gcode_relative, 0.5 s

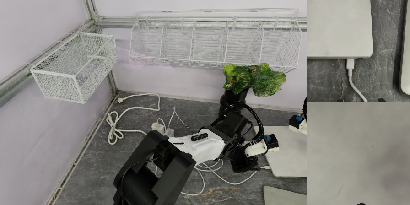R 498 -264 67, 28 2 -96, 75 -63 21, 0. L 417 -78 57, 12 -74 -66, -98 -17 1, 31. Camera 56 132 640, 69 23 -68, 24 -97 -7

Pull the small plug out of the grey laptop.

T1 G91 G1 X0.1 Y0.0 Z-24.2 A0.0 B-0.2 C0.0 S0.0
T2 G91 G1 X13.8 Y-28.5 Z-26.2 A0.1 B0.1 C-0.1 S30.3
